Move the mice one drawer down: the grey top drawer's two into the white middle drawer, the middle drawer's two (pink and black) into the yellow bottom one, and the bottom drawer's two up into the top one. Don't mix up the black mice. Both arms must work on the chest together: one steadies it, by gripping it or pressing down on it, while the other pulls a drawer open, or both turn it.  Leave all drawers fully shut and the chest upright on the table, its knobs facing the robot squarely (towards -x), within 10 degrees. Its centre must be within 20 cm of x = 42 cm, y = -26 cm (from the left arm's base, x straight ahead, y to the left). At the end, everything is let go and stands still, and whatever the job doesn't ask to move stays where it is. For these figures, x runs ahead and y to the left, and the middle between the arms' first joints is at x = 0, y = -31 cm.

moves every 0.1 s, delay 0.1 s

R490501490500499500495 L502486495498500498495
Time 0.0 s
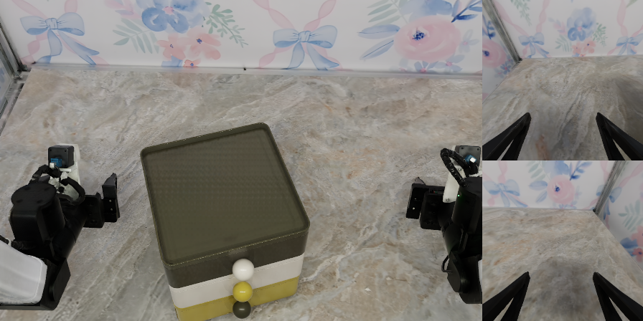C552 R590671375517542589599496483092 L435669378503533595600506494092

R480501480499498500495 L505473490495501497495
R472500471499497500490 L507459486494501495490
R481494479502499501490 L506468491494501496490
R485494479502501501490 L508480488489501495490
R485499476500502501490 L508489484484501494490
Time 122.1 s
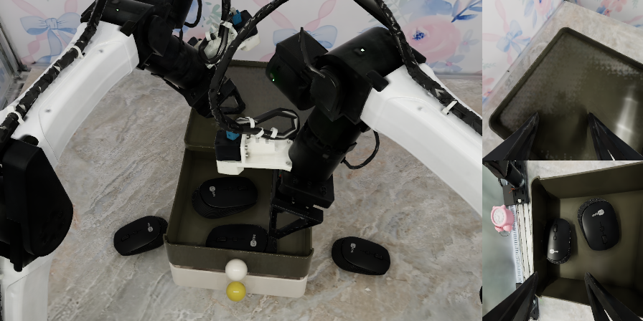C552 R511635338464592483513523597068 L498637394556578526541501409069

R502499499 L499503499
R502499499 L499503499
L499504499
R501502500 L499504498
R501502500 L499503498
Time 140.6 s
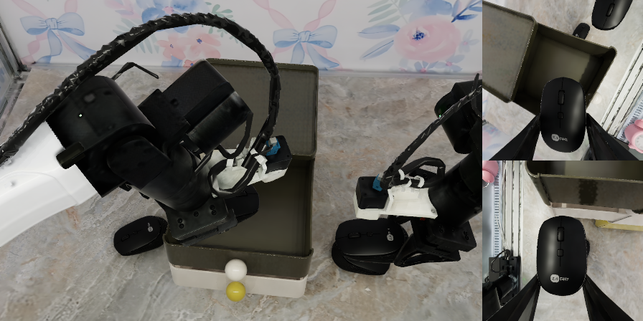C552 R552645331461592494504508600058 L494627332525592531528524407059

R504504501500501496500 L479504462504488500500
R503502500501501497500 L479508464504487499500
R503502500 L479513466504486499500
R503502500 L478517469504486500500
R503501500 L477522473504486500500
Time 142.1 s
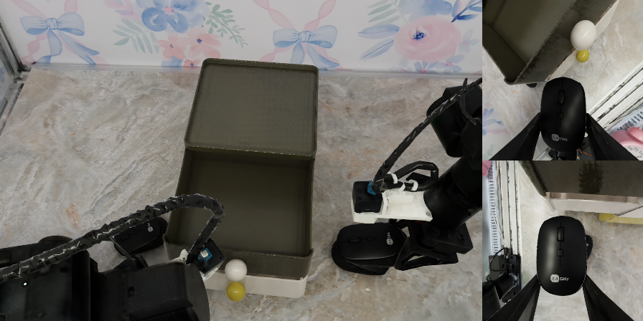C552 R553647332465593494506509599058 L477647311513588545557530424059

L504504523501506501500
L504505523500505501500
L504505532501504501500
L505503541501504500500
L506501540502504500500
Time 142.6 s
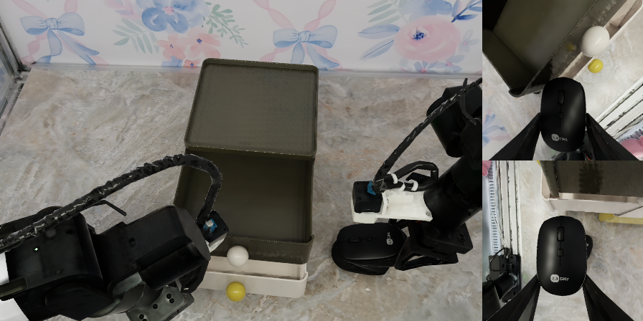C552 R553647332465593494506509599058 L477648321513589543556530422059

L509498543503505499500
L512494545504506497500
L511493547505505496500
L511492550505505496500
L511492551505505497500
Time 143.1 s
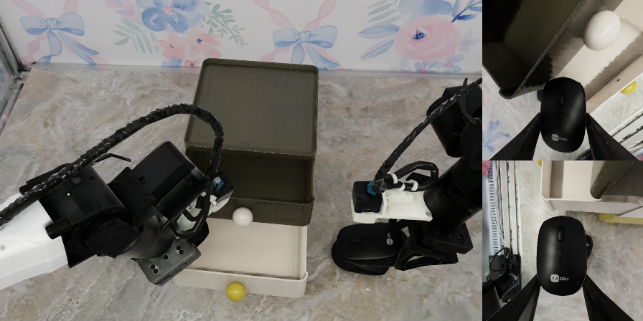C552 R553647332465593494506509599058 L478650336511591541555529422059

L511492550505504497500
L511493549505504496500
L510492548505504496500
L509492536506504496500
L508492524506503497500
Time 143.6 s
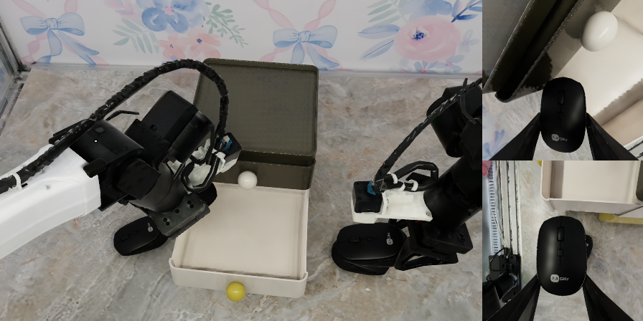C552 R553647332465593494506509599058 L481650352512591540554528421059

L506492498505504497500
L504491481504504498500
L503492474504504498500
L514494472501506500500
L521498477499507503500
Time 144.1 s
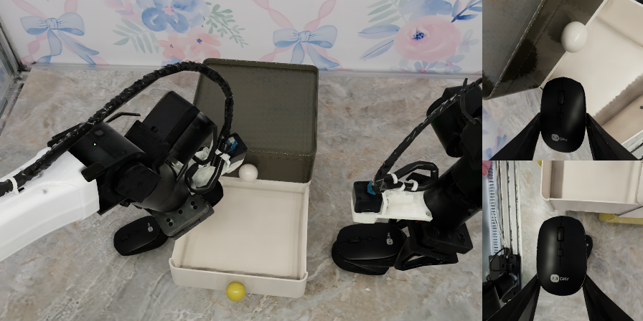C552 R553647332465593494506509599058 L483648349516589542550529419059

L525502482497507505500
L520501489497505504500
L515501497498503504500
L511502502499503505500
L511502505499503505500
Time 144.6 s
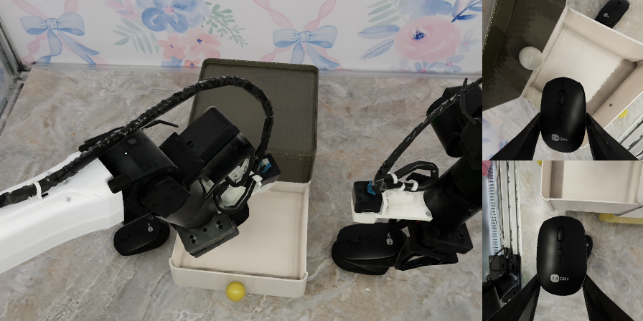C552 R553647332465593494506509599058 L493648343516591537541528413059

L510503504499504504500
L507502503500504504500
L505502502500504503500
L506501502500504503500
L507502503500504504500
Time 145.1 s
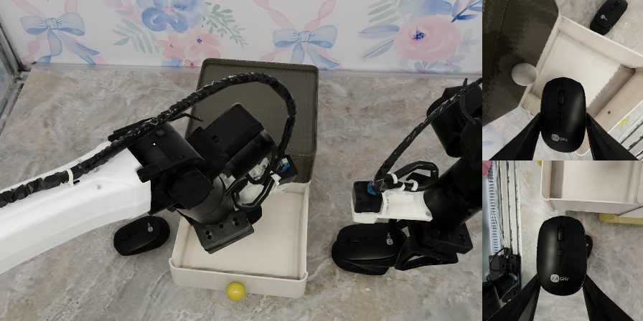C552 R553647332465593494506509599058 L497649344514593535537528412059

L507502503500504504500
L503502502500504503500
L499501501501503502500
L498500501
L498500501
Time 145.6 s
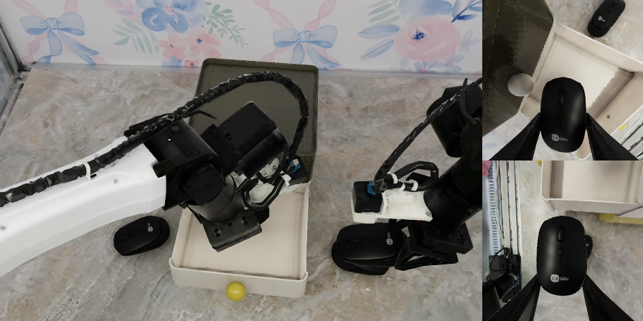C552 R553647332465593494506509599058 L499650345513593534534528410059

L498500501
L498500501
L498500501
hold
hold
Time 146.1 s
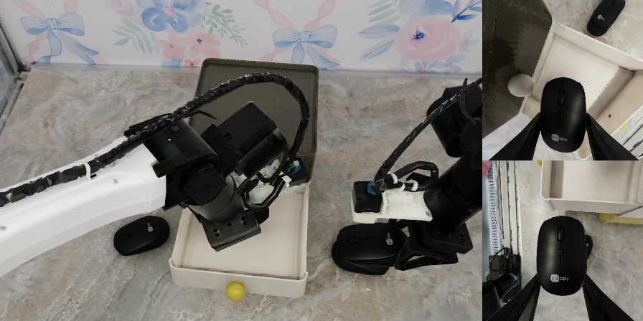C552 R553647332465593494506509599058 L499650345513593535532529410059

L496505502
L494510504
L493519509
L492523516
L493525520
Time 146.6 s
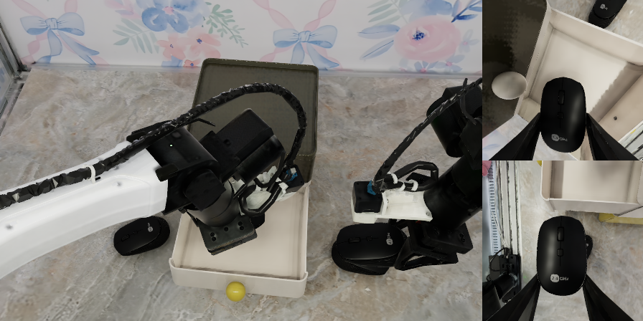C552 R553647332465593494506509599058 L497654346511593534531529410059

L496527521
L499525519
L501524517
L503518512499502498500
L503513508499502498500
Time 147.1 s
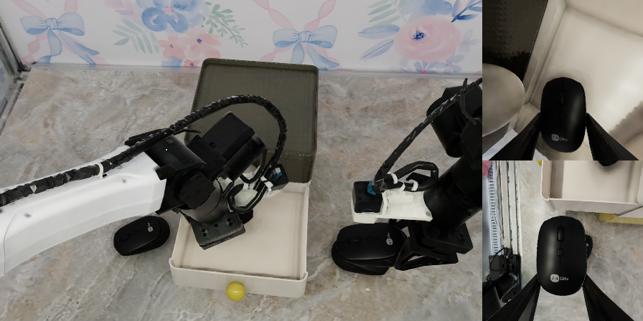C552 R553647332465593494506509599058 L494663353510593536532531411059

L504509504499501498514
L503508502498501498511
L502508500497500498506
L501509499497500499500
L500509499497500499500
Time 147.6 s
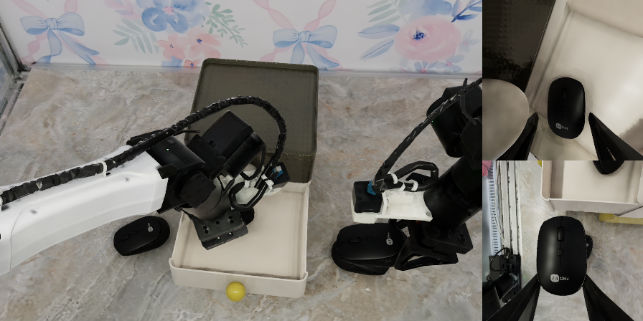C552 R553647332465593494506509599058 L495663354512592538531532411071

L500509499497500499500
L500508499497500500500
L500506498
L498491491
L495475484
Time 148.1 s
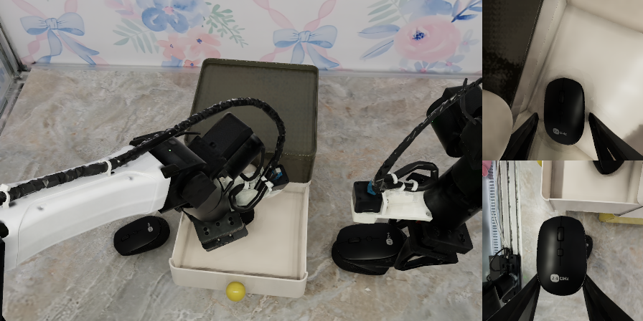C552 R553647332465593494506509599058 L495665354512593535531530410071

L492463478500499499495
L491451475501499498495
L493444474502499497490
L495457480502499497490
R485500502 L488470482502496494490
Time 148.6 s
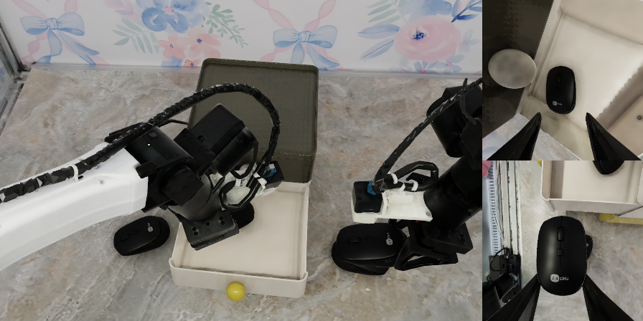C552 R553647332465593494506509599058 L492655348513593535531529410060

R470500504 L481479483502493491490
R459499507 L478481482503491488493
R468499513 L483482488503492489500
R467497517502505501500 L482485492504492487500
R464497518502505501500 L480489494504491486500
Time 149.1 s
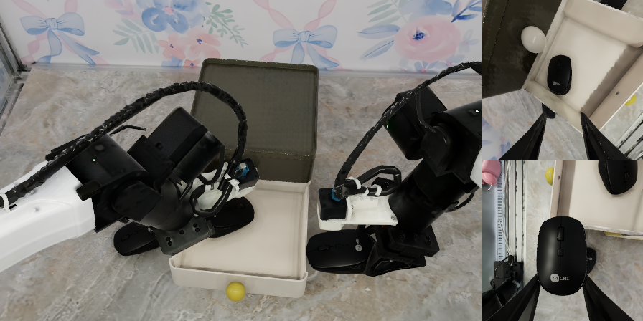C552 R542648330465593489501512599058 L485648342520590538539528412048

R456497518503504501500 L474491491504491484500
R465498516503504500500 L483487494504493486500
R466498517503505500500 L484487495505493486500
R463498518504505500500 L482490495505493485500
R457498518504504500500 L474494492505492484500
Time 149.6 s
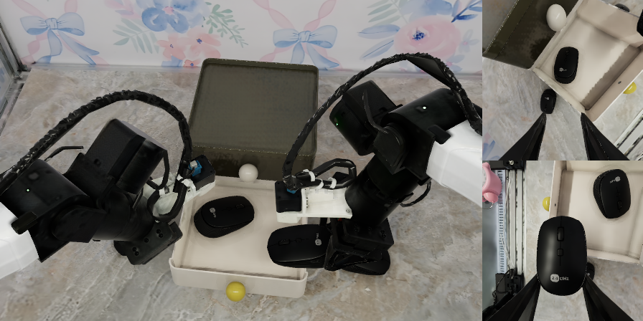C552 R528647332465593488502514599058 L475647340528586542552523418048

R465500516504504500500 L482491494505494486500
R467505519505505500500 L485490493507495486500
R465510520505505499500 L484492493507495485500
R458513521505504499500 L476495491507493484500
R467510519505503500500 L474493489508492483500
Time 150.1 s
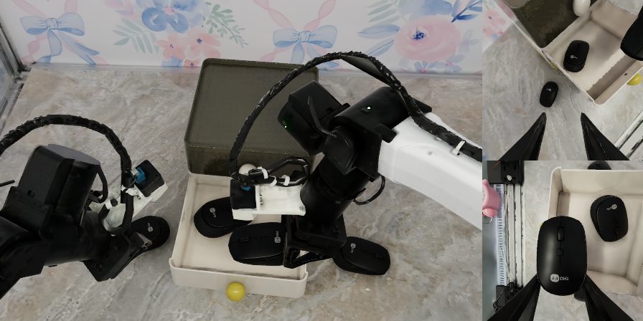C552 R514649333466593487503515599058 L464648337536579549565517426048

R482504518506504500500 L479492489508494483500
R493499517506504501500 L484493489508497485500
R495497517506504501500 L494493491506500489500
R495496517506503501500 L498495491505502491500
R496497516506502501500 L499496491504502492500
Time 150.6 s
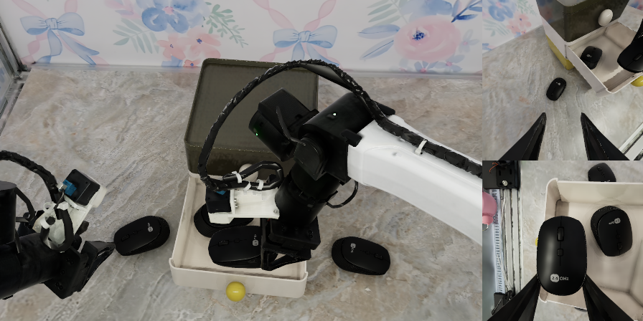C552 R509652334466593487504515599058 L453647335541568561578509438048

R496498514505502501500 L496496491504500492500
R498501509503501500500 L497497491504500493500
R500502506 L499497490504501494500
R500502503 L499498491503501495500
L499497491503501495500
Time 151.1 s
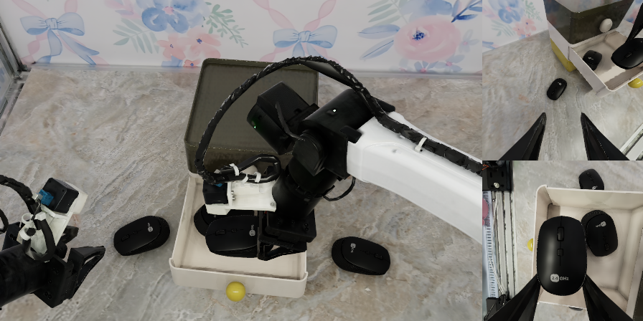C552 R508651337466594492505510599058 L449647333543562566581505442048

L499498492503501495500
L502498492503502496500
L505497494502504498500
L507496495502505499500
L506496496502503499500
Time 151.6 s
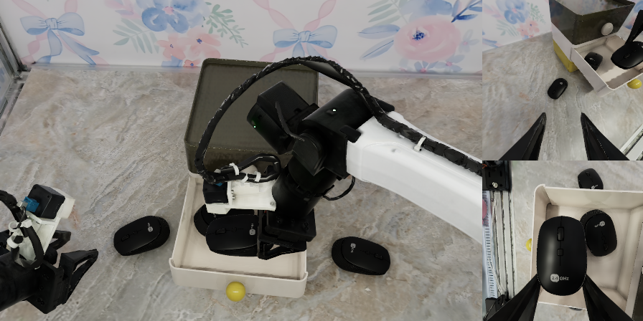C552 R508651338466594492505510599058 L447648332544559567583502444048

L505496496501502499500
L504496497
L504497497
L502497498
L502497499
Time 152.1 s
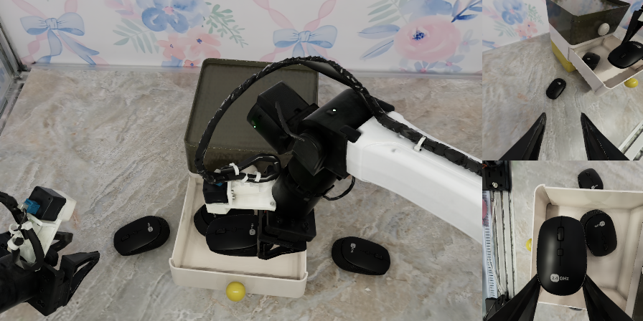C552 R508651338466594492505510599058 L448647331546559567582502442048

L501498500
L500498500
L500498500
L500498500
L500498501
L500498501
hold
L499498501
L499498501
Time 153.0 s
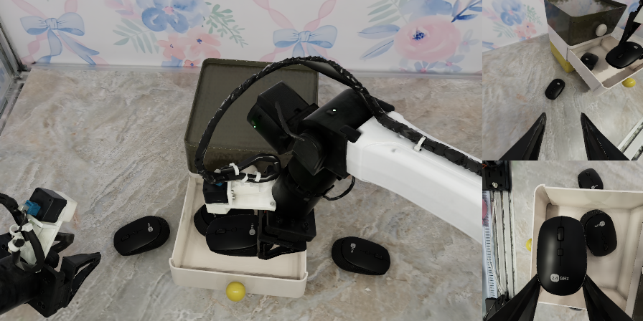C552 R508651338466594492505510599058 L448647331546558567581502442048

hold
hold
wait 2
R503502501 L513505498498500503500
R507505502500501500500 L527509496495500505500
R510507503 L535512496494498507500
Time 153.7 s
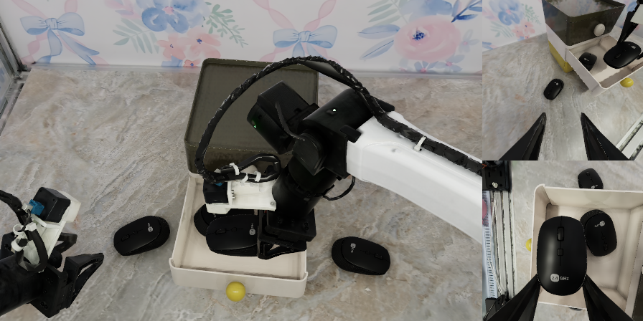C552 R508651338466594493506510599058 L452647329549560564578502438048

R507514501 L526517499494488508500
R503516500 L518520503495479509500
R498517499 L515522504497476510500
R496517500502499502500 L513524503501475507500
R495518501502499502500 L512522502507476503500
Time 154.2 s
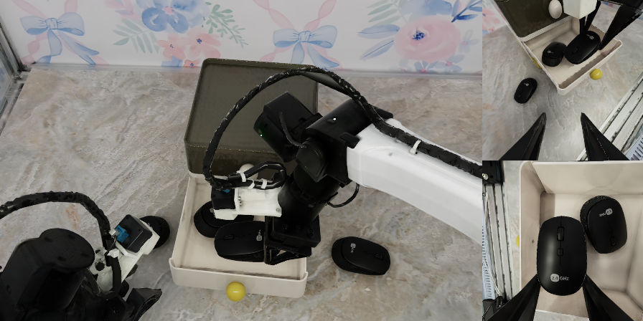C552 R510658338467594491508512599058 L471653319548571552571504429048

R495518502502500502500 L512520501510479499500
R495519502 L515521500515483495500
R495519501 L519521500519487490500
R495516500 L514515503517489490500
R496513500 L514507511517491487500
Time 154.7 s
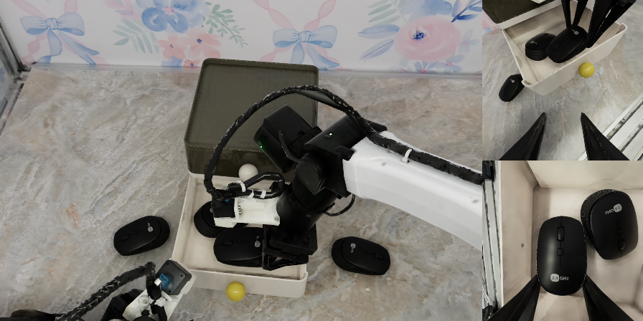C552 R510663339466594493507510599058 L481664313543566562575512435048

R497511499 L517501519518493485500
R498510498500500500514 L512501517515495489500
R498509497499500500511 L506498512511497494500
R499508496499500500506 L503491509508497495500
R500508496 L498494507506497498500
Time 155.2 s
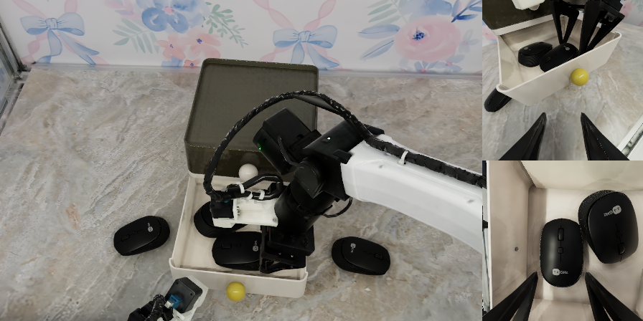C552 R509664340465593494507509599069 L487667315548553570579510439048

R500508495 L494499507505497500500
R500508495 L492502506504497502500
R500506496 L493503505503497502500
R499504497 L494502504502497502500
R503489502 L496502503
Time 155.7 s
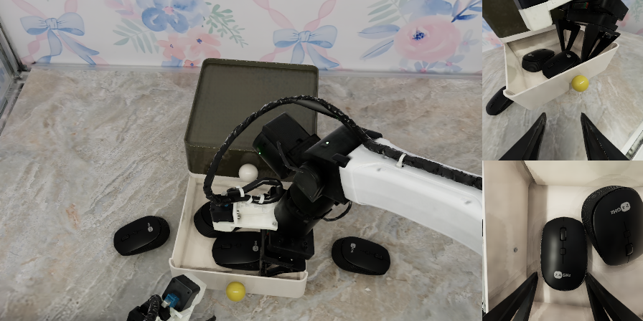C552 R509666339465593494507510599069 L487665316548549573580510441048

R508475505 L497503501
R512461508 L499503500
R514452510
R517450509501500500500
R517450505501503501500
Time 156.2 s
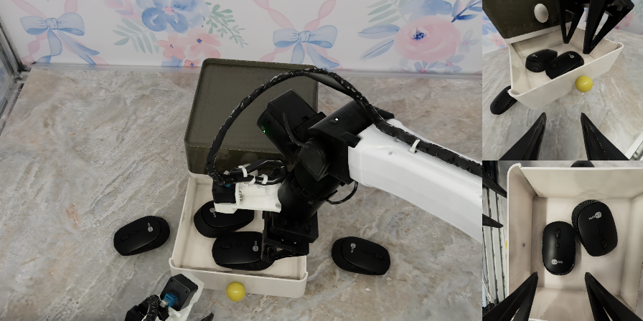C552 R510656342464593494508509599069 L486665317547548574581511442048

R514449503502505503500
R512447503502507504500
R511444509504510506500
R510443515505512508500
R510445517505513509500
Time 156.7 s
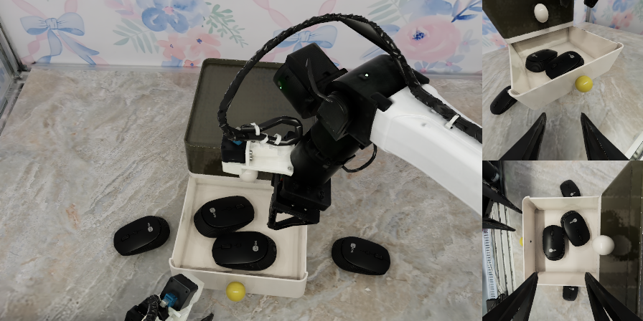C552 R512640347460592500515507599069 L486665317547548574581511442048

R509452524504513509500
R507459530504513509500
R506466535504513508500
R505480540502512507500
R504488542501511506500
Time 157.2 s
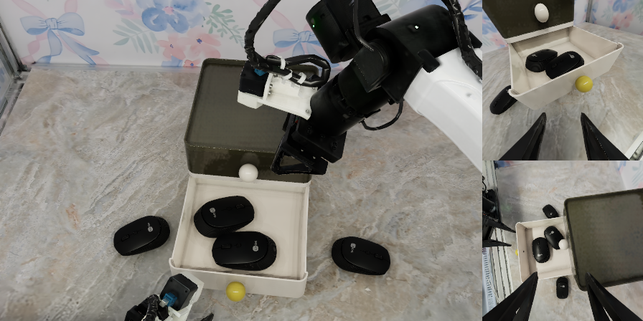C552 R514624359450586514530502595069 L486665317547548574581511442048

R504490545501511507500
R504492546502511507500
R503493547503511508500
R502494548504510508500
R501493535505507507500
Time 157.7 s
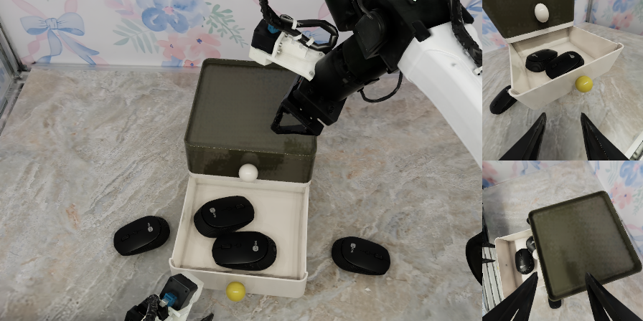C552 R516624376447582521543505590069 L486665317547548574581511442048

R501498535505508507500
R501503535505509507500
R501509539504510507500
R502510534503508505500
R502514525502505503500
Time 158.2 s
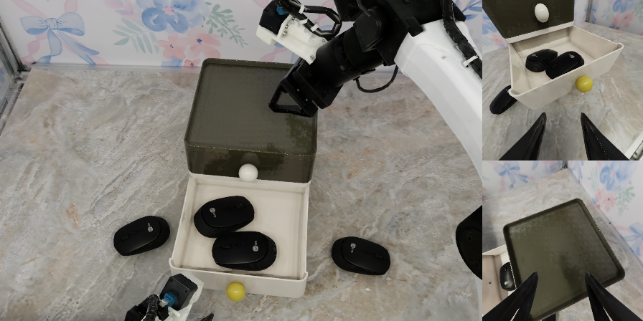C552 R517627388444578529552506585069 L486665317547548574581511442048

R501513515503503503500
R501513510503502502500
R502504509504502502500
R502494508506502502500
R504497505504502501500
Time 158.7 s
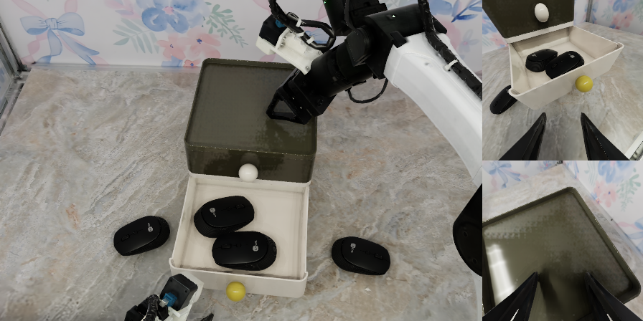C552 R516635392444577529554508584069 L486666317546548574581511442048

R505499503503501501500
R505501503
R504504503
R503507502
R503509502
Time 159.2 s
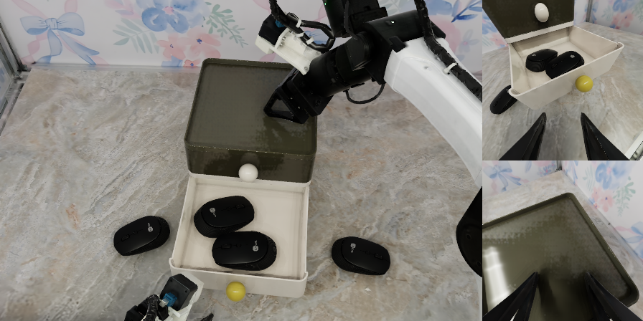C552 R515635393442575532553506584069 L486666317546548574581511442048

R505508500499502498500
R506508500498502497500
R507508499498503497500
R508508499498503497500
R508508499498503497500
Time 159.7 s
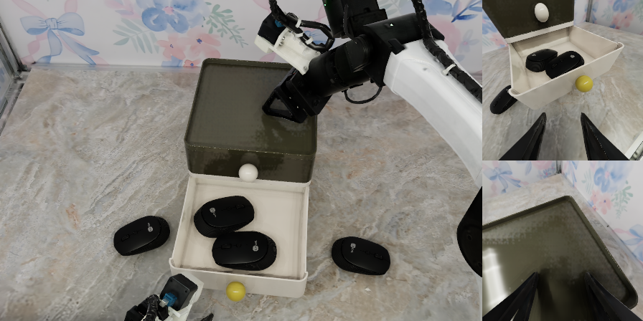C552 R515635394441573533553505585069 L486666317546548574581511442048

R508508498497503497500
R508508498497503497500
R507508498497502497500
R506508497497502497500
R505507497497501497500
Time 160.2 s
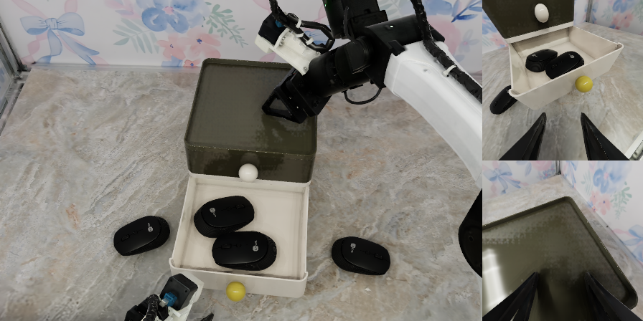C552 R515635394441573534553504584069 L486665317547548574581511442048

R504506498498501497500
R505506498498501497500
R504506498498501497500
R504506498498501497500
R504506498498501498500
R504506498498501498500
R504506498498500498500
R503506498
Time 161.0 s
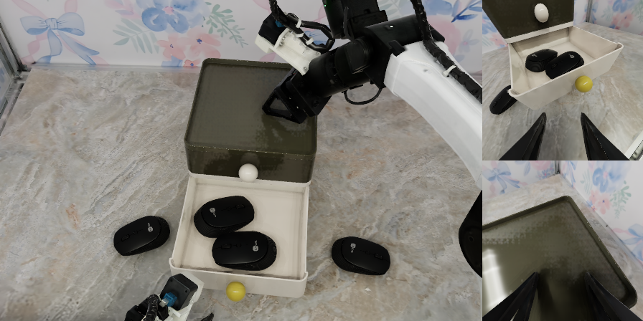C552 R515635394441573534554504584069 L486665317547548574581511442048

R503506498
R503506498
R503506498
R503506498
R503506498
R503506498
R503506498 L501500514
R503506498 L502500529
R503506498 L503499541
R503506498 L508499541501504500500
R503506498 L512498540502507500500
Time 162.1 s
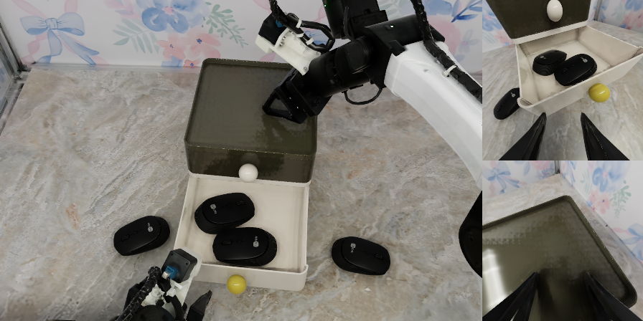C552 R515635394441573534554504584069 L485666327542550576584510447048

R503506498 L514495540503508498500
R503506498 L516490542504508496500
R503505498 L518485544505507495500
R503506498 L517483532506507494500
R503506498 L516483532506507495500
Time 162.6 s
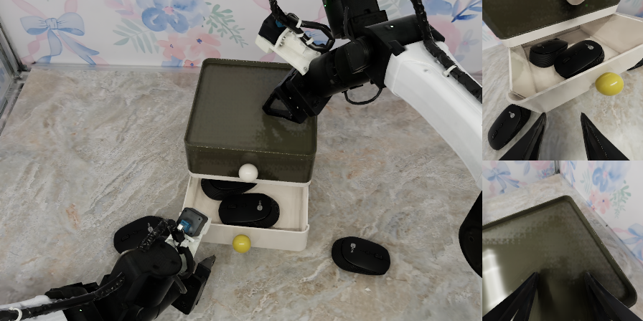C552 R515635394441573534554504584069 L486671343540555573583512446048

R503506498 L514484536506506495500
R503506498 L512485546506504496500
R503506498 L511485534506504496500
R503506498 L511485533506504496500
R503506498 L510486535506504496500
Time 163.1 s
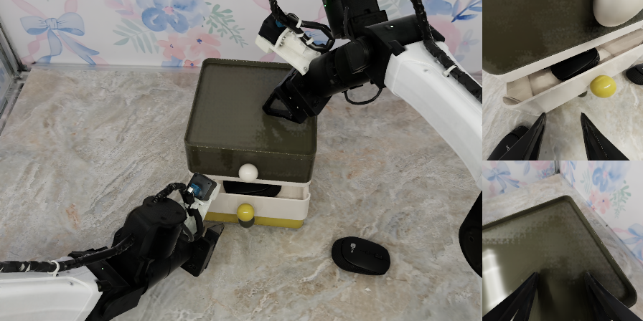C552 R515635394441573534554504584069 L489670356542555572582511444048

R503506498 L508488531506503496500
R503505498 L506488519506502497500
R502506498 L505488508506502497500
R501506498 L504487507506502497500
R501506498 L503487493506500497500
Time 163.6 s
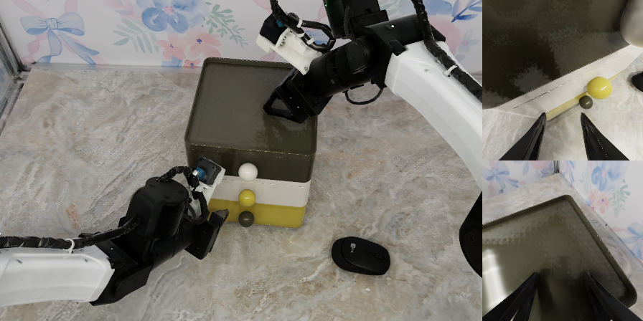C552 R515635394442574535555504583068 L491670362544555571581510443048

R501505498 L502487478506499497500
R501505498 L500487473506498497500
R501506498 L504481476506490495500
R501506498 L506476485505481494500
R501506498 L513466491504475494500
